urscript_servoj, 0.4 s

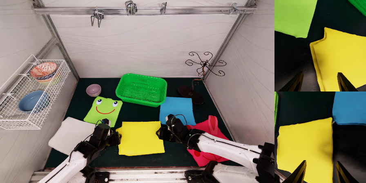R joints 43 74 31 -12 -1 50, 220 -95 58, 40 40 -82, -2 -90 -44, 62. L joints -27 50 18 -20 4 -35, 205 187 59, 51 -35 -79, 1 -91 41, 65. Camera -58 60 793, 64 -1 -77, -1 -100 0
servoj([0.7568, 1.2858, 0.5385, -0.2156, -0.0180, 0.8773]) # right
rq_move(86) # right
servoj([-0.4659, 0.8723, 0.3065, -0.3494, 0.0769, -0.6146]) # left
rq_move(80) # left

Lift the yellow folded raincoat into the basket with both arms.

servoj([0.7690, 1.3286, 0.5031, -0.1137, 0.0206, 0.8975]) # right
servoj([-0.4549, 0.8957, 0.2650, -0.2536, 0.0922, -0.5920]) # left
rq_move(81) # left
